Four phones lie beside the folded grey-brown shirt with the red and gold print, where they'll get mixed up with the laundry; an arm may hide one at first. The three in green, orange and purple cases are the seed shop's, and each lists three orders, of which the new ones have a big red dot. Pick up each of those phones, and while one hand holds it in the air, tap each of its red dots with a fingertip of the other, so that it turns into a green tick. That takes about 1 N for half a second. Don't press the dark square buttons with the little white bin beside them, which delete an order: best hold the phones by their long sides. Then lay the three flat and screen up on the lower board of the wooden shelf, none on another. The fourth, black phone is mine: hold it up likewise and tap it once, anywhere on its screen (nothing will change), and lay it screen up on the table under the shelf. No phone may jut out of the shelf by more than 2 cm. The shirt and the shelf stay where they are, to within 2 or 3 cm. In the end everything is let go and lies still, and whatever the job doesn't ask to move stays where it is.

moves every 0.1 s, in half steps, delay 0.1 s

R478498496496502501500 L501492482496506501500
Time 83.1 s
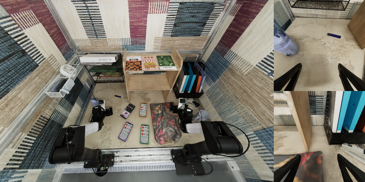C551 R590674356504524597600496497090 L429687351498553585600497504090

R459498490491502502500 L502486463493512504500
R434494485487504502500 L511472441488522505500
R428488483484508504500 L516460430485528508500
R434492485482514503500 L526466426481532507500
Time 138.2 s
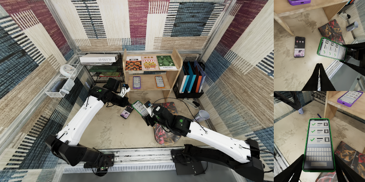C551 R517647319449563559576500565070 L485637331553582522579462452000

R528468577499544502490 L463524491517508507500
R523474565499538502490 L471524492515508504500
R528474575499544502490 L476532505519504506540
R534474577499546502490 L481538515526504505540
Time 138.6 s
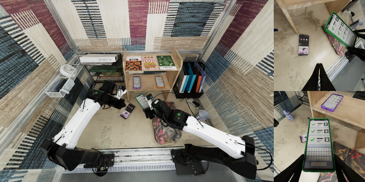C551 R521643329461563568587500549070 L479642330551582524580465450013

R527478564500540500490 L484534512523504507540
R531476574500544500490 L482536520525502507540
R534480577498548499490 L482536526531500509540
R527482566498540499490 L484530520527500508526
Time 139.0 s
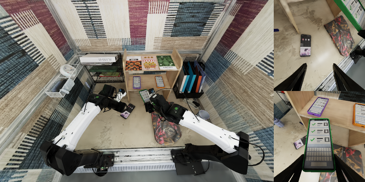C551 R524640339474564573594501533070 L477650330550582528580469448080

R530486575500544500490 L484534520526500510509
R531490578499548498490 L483534528531500509500
R524492567501540498490 L483530522527500508500
R522496575501534498490 L484530520525498507500
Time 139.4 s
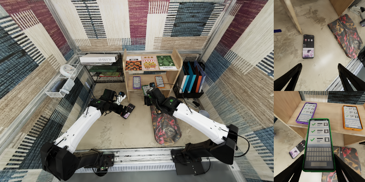C551 R526638350488564576599502514070 L475659331547582533581475447089

R524504576501526498490 L486524525527498508500
R519502593501522498490 L485528523529498508500
R514502573501518498490 L486518519523500507500
R508508573501512498490 L486518521525500507500
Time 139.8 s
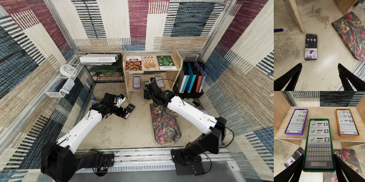C551 R528639362496565576600502504070 L474665332545581538582479447089

R503512576501506498490 L487518523525500507500
R500514592 L484532518524498509500
R500514573 L487522517521498508500
R498520570 L486528519524498509500
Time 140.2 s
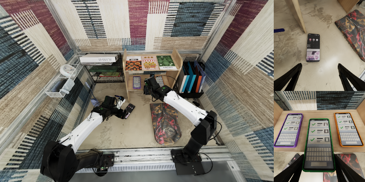C551 R529641371499566576600501501070 L473670333543580542583483446089

R494518565 L487530523529498508500
R490512562506498502490 L486530519527498508500
R487510546506498502490 L491528518524498509500
R494506529 L493518523527498508500
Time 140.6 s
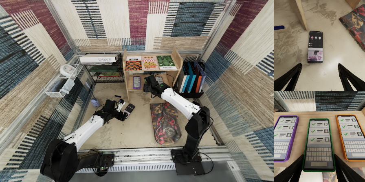C551 R529645379499565576600500501070 L471678333541579547584489447089

R496506522 L496518520525500507500
R496508522 L494522515521500508500
R496508522 L496514513519500508500
R496508520 L499514512515500506500
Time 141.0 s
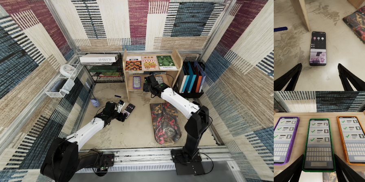C551 R529645379498565576600500502070 L470681335539576552585493447089

R498510520 L499516510513500506500
R499510518 L500520508511502505500
R497512518 L499524504508502507500
R497512518 L499522504508502507500
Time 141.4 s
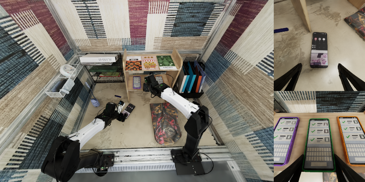C551 R529645380498565576600501502070 L470683336538574555585495447089

R497512516 L499516504508500507500
R497512516 L499510502508502507500
R497512516 L499506502508502507500
R500510515 L498506501507502504500
